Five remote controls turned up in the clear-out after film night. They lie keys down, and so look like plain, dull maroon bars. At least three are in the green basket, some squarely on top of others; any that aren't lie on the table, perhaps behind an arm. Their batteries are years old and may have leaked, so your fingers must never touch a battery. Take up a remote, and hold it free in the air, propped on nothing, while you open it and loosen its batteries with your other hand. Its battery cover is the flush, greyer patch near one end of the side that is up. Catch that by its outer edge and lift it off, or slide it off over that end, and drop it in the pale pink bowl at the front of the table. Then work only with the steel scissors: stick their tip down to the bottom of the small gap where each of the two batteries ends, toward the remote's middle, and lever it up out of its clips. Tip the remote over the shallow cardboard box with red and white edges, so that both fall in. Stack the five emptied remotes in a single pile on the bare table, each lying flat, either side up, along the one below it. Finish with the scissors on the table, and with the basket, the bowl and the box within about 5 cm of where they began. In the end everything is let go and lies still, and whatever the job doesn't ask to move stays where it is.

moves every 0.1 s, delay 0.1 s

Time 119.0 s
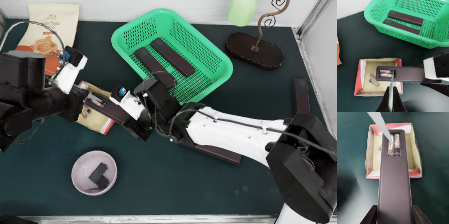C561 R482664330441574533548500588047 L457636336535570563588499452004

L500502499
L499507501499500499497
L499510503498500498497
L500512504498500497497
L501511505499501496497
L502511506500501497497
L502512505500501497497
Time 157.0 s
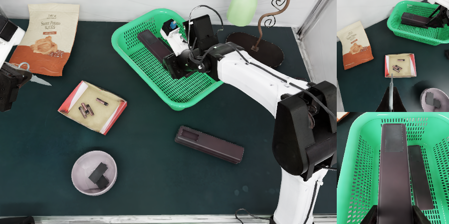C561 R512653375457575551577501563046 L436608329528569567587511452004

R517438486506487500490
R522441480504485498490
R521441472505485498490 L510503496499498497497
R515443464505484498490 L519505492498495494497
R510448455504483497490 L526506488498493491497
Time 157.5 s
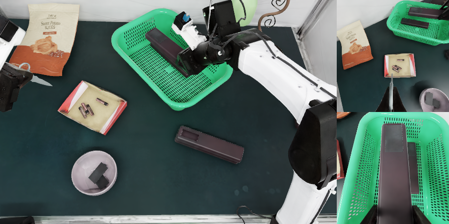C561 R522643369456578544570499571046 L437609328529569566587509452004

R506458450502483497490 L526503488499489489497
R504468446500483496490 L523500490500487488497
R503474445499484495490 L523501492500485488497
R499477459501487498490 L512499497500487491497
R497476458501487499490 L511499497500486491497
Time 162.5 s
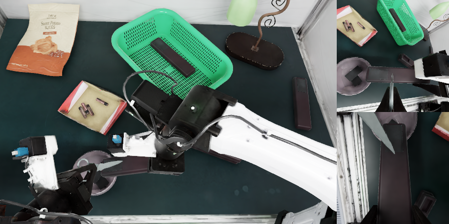C561 R503641293477597498498502600046 L471626286536557574584445502004

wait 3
L501499500
L505501499
L509504498
L509504498
L508506499
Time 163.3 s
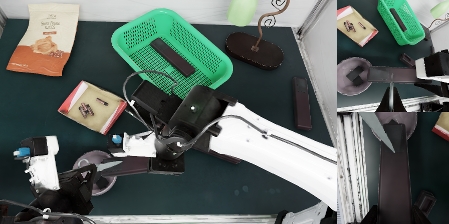C561 R503641293477597498498502600046 L471627286535558574585447502004

L507507499
L507509499
L506509499
L506510499
L506510499
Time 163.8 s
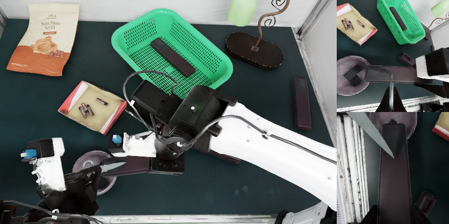C561 R503641293477597498498502600046 L473628286535558574584446502004

L506511499
L505508499
L504506499
L504506499
L503506499
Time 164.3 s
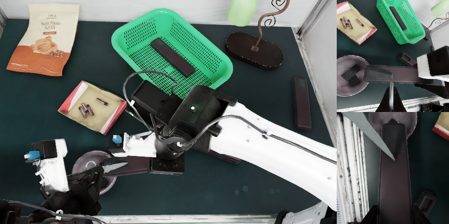C561 R503641293477597498498502600046 L473629286535557574584446502004

L503506498
L502506498
R498499500 L501505498
R497499500 L501504499
R496499500 L500504499
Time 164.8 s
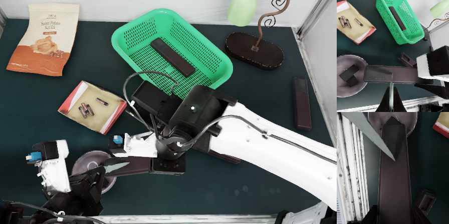C561 R504641293479598498499501600046 L474630286536556574583444502004

R496499500 L500504499
R496499500 L500503499
R496498500 L500503499
R496498500 L500503499
R496498500 L500502498
R496498500 L500502498
R496498500 L500502499
R496498500
R496498500
R496498500
R496498500
R496498500
R497498500 L496502499
R497498500 L493503498
R497498500 L491504498
R497498500 L489505498
R498499501 L489506499
L488507499
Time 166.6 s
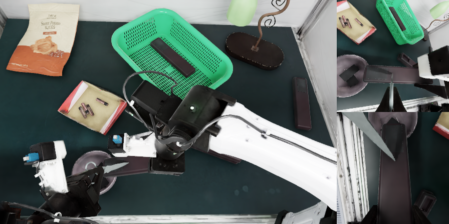C561 R503641293478597498498502600046 L473630286537556575582443502004

L488508499
L487509499500501503496
R502499500 L486510499500501504496
R502499500 L486511498500501505496
R503499500 L486511498499501506496
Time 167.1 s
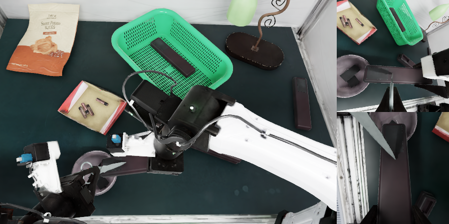C561 R502641293476597498498502600046 L471631286538554575580440502004

R503499500 L485512498499501506496
R503500500 L485512498499501506496
R503500500 L487511499499501506496
R503500500 L489510499499501507496
R503500501 L490509499500501507497
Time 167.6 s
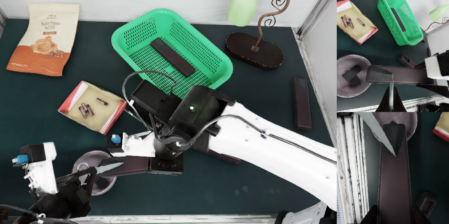C561 R502641293476597497498502600046 L470631286539554575580440502004

R503500501 L490509498500501507497
R503500501 L490509499500501507497
R503500501 L491509499500501506497
R502500501 L493507499499501505497
L494504499499501504497
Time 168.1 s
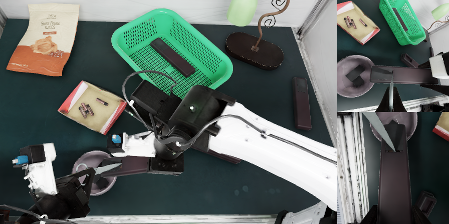C561 R502641293477597498498502600046 L468633286537555575582443502004

R502500500 L497500500
R502500500 L498499500
R502500500
R502500500
R502500500
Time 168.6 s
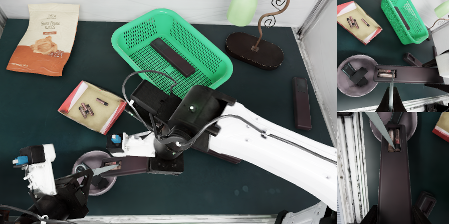C561 R502641293476597498498502600046 L467634286536556574583445502004

R502500500
R502500501 L501498500
R502500501 L501498500
L502498500
L502497500
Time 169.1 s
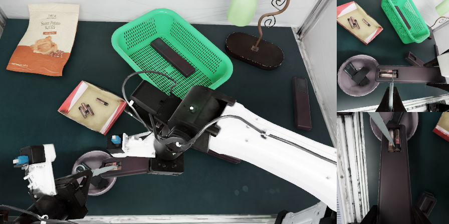C561 R502641293477597497498502600046 L467634286536557574584446501004

L506492500
L510487500
L509480500501499497497
L506475501501499495496
R501503501 L501471501501499493497
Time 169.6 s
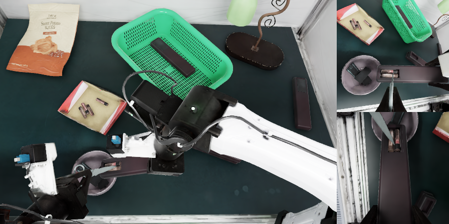C561 R502640293476597498497502600046 L467633285533560573587451501004

R502505501 L497469502501498492497
R501499502 L495460505502498493497
R502493501499500497490 L493450511504497493496
R503493500498500497490 L496456512505497493497
R504499502497501496490 L496463517506498496497
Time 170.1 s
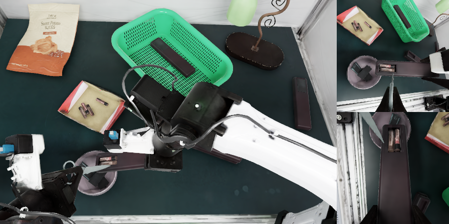C561 R500636295472596502498497600046 L464623285535562570586450502004

R506506503495502495490 L497470520506500499497
R505508506495504496490 L498467524506502499497
R502508507495505497490 L502463524507506498497
R500510506495505498490 L506463523508508497497
R497510507496505499490 L507464523509509497497
